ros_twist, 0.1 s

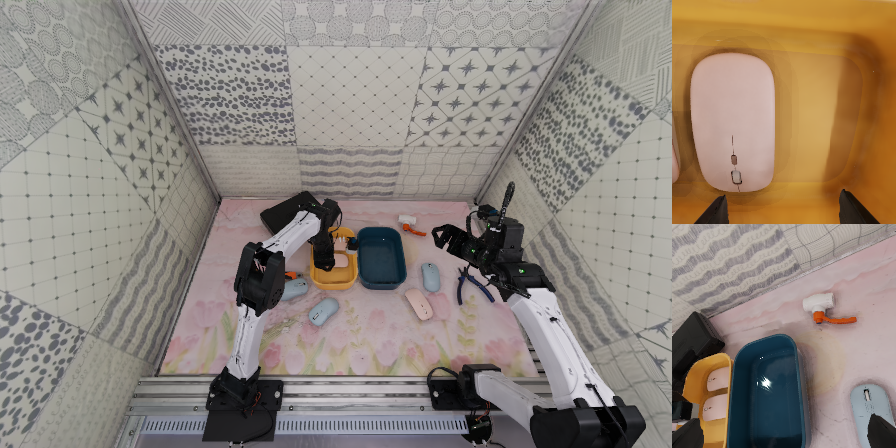R 340 -257 273, 81 22 -55, -8 -88 -47, 93. L 384 87 75, -2 -14 -99, -100 -7 3, 63. Camera -109 63 883, 63 -1 -78, 0 -100 1

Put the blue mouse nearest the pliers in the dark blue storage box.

right_twist: {linear: {x: 0.000, y: 0.000, z: 0.000}, angular: {x: 0.00, y: 0.00, z: 0.00}}
right_gripper: {position: 0.093}
left_twist: {linear: {x: -0.064, y: 0.010, z: 0.024}, angular: {x: -0.20, y: -0.20, z: 0.44}}
left_gripper: {position: 0.063}
